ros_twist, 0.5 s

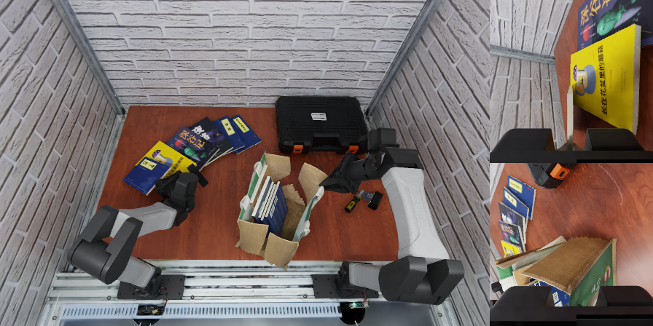R 244 -220 232, 34 45 -83, -48 -67 -56, 12. L 326 322 94, 78 50 -37, -18 -39 -90, 6. Camera -118 25 928, 54 -1 -84, -1 -100 1

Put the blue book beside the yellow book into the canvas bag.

right_twist: {linear: {x: 0.000, y: 0.000, z: 0.000}, angular: {x: 0.00, y: 0.00, z: 0.00}}
right_gripper: {position: 0.000}
left_twist: {linear: {x: 0.001, y: -0.001, z: -0.003}, angular: {x: 0.00, y: 0.02, z: -0.01}}
left_gripper: {position: 0.000}
